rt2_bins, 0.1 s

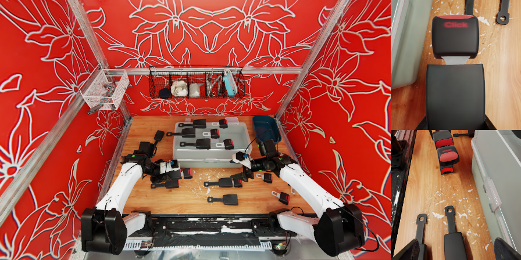R 219 -115 181, 11 84 -54, 99 -12 1, 74. L 211 196 135, 13 -56 -82, -99 -13 -7, 48. Camera -129 66 887, 65 0 -76, 0 -100 0

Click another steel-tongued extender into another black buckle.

0 129 118 123 123 129 126 62 128 141 126 126 127 135 244
